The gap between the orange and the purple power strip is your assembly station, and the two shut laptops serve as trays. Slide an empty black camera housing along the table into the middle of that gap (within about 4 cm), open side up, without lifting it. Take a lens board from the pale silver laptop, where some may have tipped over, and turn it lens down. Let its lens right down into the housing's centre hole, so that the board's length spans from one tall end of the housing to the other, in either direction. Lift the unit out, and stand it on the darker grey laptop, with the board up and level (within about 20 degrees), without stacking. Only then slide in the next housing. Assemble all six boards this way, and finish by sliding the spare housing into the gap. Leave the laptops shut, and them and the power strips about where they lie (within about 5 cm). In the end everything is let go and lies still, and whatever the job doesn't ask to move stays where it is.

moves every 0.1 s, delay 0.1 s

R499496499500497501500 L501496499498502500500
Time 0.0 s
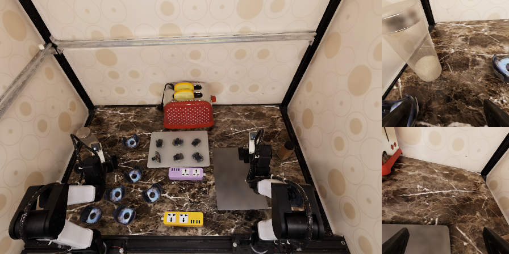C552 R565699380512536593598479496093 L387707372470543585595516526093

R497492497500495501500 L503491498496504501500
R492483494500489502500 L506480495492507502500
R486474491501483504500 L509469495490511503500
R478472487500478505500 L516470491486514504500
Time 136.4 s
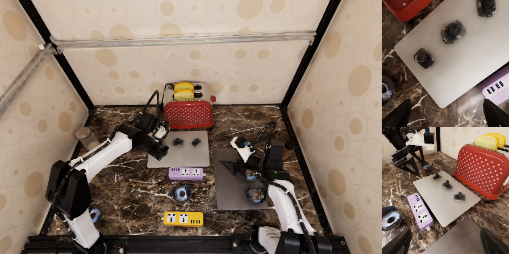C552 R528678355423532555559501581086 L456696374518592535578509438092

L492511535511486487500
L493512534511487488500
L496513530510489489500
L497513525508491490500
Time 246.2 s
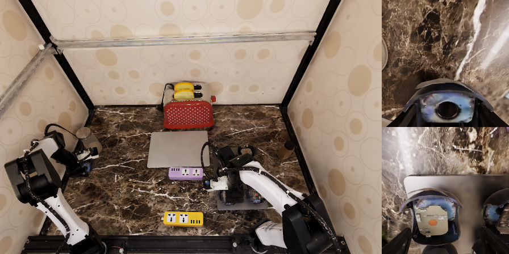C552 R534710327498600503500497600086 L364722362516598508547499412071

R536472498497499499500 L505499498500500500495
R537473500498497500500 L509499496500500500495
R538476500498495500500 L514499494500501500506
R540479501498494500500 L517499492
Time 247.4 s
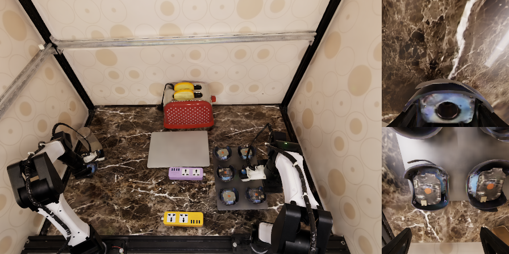C552 R569699332501600501503499600086 L370722360510599511544505410071

R495499499 L497500503
R499497499 L498500502
R498497498 L498499503
R498497498 L498499503
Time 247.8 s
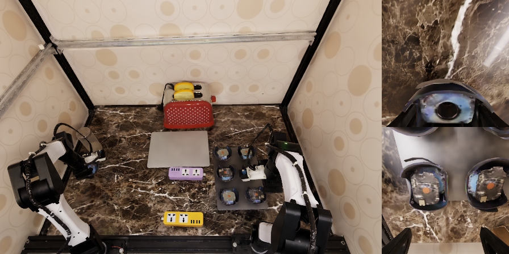C552 R568699332501600502502498600086 L371722360510599510544504410071

R495492495499499501500 L494498503499499496500
R492486493498497502500 L490497503498497492500
R507488496498497502500 L500497499498498493500
R522490501498498502500 L511497494500498496500
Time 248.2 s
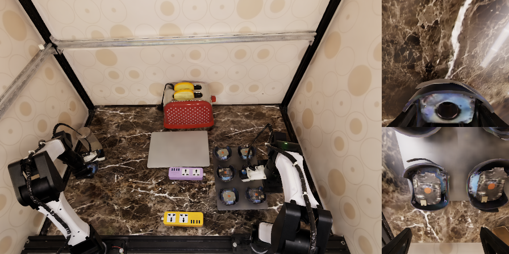C552 R568699332501600501501499600086 L371722360515599507544499410071

R529494503 L516497492
R524499504498497502500 L528497487501500499500
R517500504499496502500 L541497481
R512499505500496502500 L542497480498501497500
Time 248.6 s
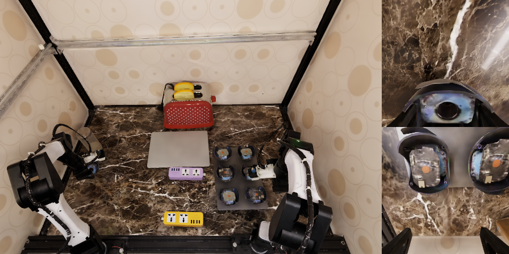C552 R577698332501600499502501600086 L373722359514599510545503411071

R507497505501497501500 L544497479498501496500
R502496505501497501500 L544497479498500496500
R500500500500500500500 L500500500500500500500
L500500500
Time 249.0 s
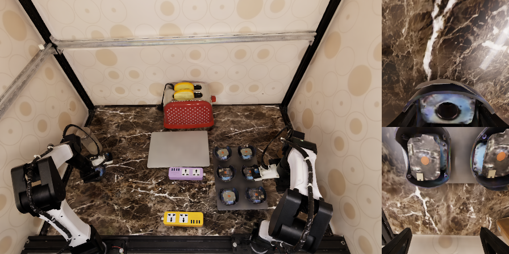C552 R579699332501600499500501600086 L382722355512599509542503409071

L494500504
L494499503
R499500498 L494499503
R499498500499499501500 L494497500501497500500
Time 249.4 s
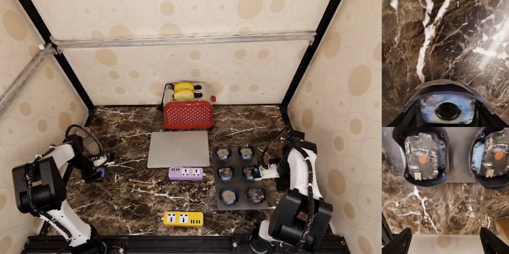C552 R580699333501600500500500600086 L383723355514599507541500409071

R498497501499498502500 L494494498500496498500
R498497502 L508494493500496498500
R498497501 L523495488501498499500
R498497502 L528495487
R498496502 L538495482
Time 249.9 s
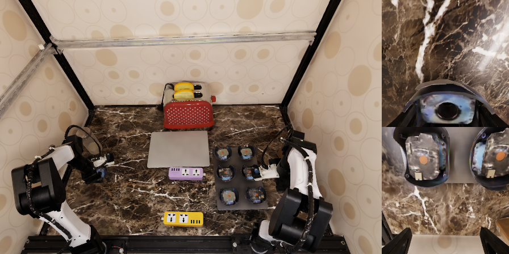C552 R580699332501600499500501600086 L385723354514599508543501410071

R498496502 L541496483499500498500
R499496502 L536496485500499497500
R499497502 L539496484500499497500
R498499501 L541496483500498497500
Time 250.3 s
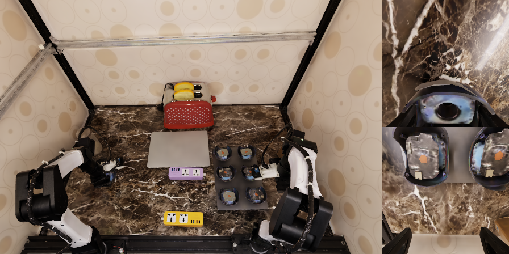C552 R580698333501600499499501600086 L396723349512599507540501409072

L538496484500498496500
L541496483500498496500
L541496484500498496500
L538496485500498496500
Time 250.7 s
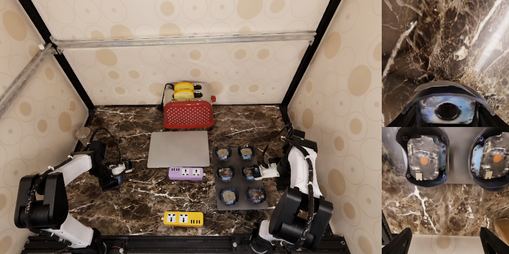C552 R579698333500600499498501600086 L405723346512599507539502408072

L541496485500498495500
L541496485500497496500
L538496487500498496500
L541496486500498495500
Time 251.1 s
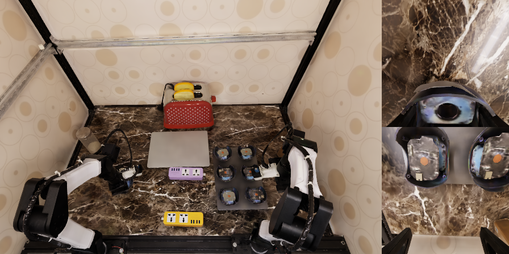C552 R579698333499600499498501600086 L418723341511599506537502407072

L541496487501497495500
L538497487501498495500
L541497487500498495500
L543497488500498495500
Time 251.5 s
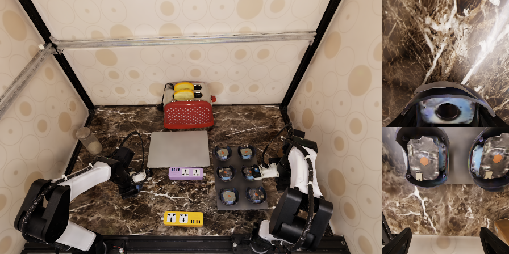C552 R579698333499600499498501600086 L428723337510599506535502406072

L541497490500498494500
L540497494501497495500
L543497496501496495500
L544497497501498494500
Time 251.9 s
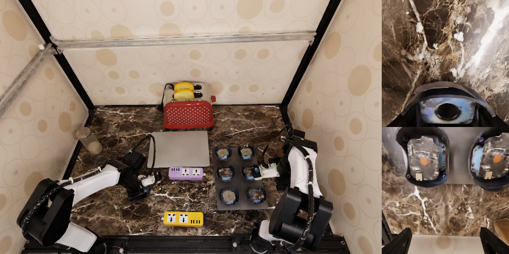C552 R579698333499600499498501600086 L438723333509599505534502406072

L549498497501499493500
L554498497500499491500
L554498498500500491500
L500500500500500500500
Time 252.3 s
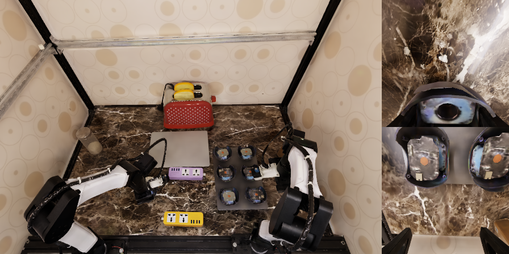C552 R579698333499600499498501600086 L444723331505600506534503406072

L500500500500500500500
L490500501500499497500
L492500501
L491500500
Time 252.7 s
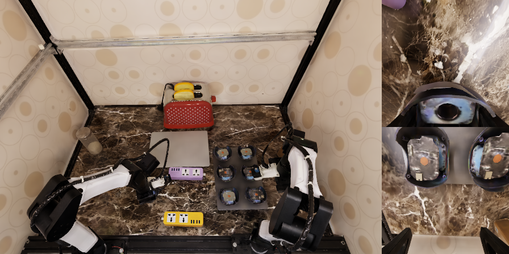C552 R579698333499600499498501600086 L446723331506600504533502406072

L492500500
L492500500
L492500500
L495499500
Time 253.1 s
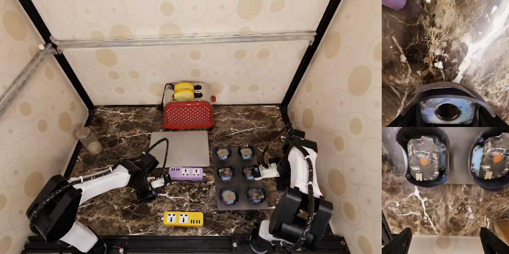C552 R579698333499600499498501600086 L446723331507600504533501405072

L498498500501500501500
L507497499
L514497498501501501500
L526497497501502501500
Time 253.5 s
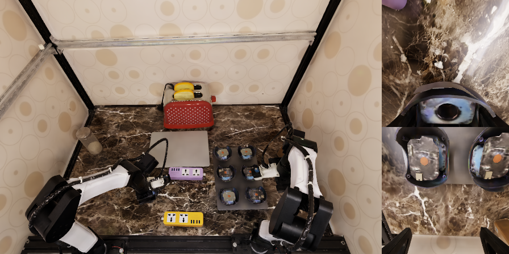C552 R579698333499600499498501600086 L446723331507600505532502405072

L536497497500503500500
L548498495499504498500
L557498496499505495500
L500500500500500500500
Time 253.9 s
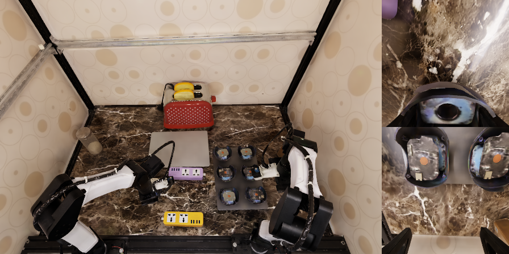C552 R579698333499600499498501600086 L448723330501600505530505405072

L500500500500500500500
L488501501500498496500
L494500501
L496499501
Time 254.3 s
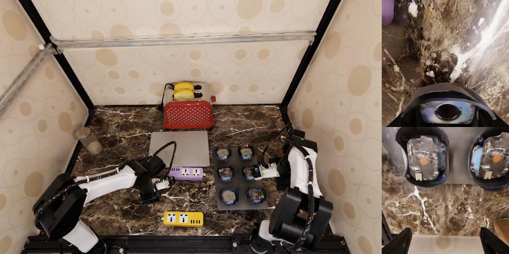C552 R579698333499600499498501600086 L449723330502600505529504405072

L496499501
L496499501
L496499501
L496499501500499501514
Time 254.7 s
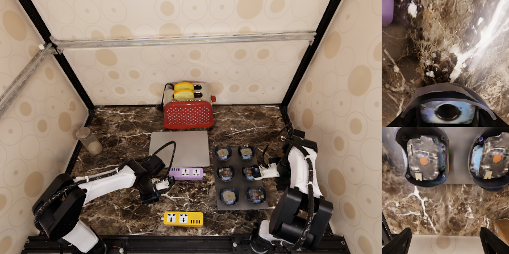C552 R579698333499600499498501600086 L449723330503600505529504404072

L496498501500499501511
L498498501497499505507
L503497501495500509500
L506496503493500512500
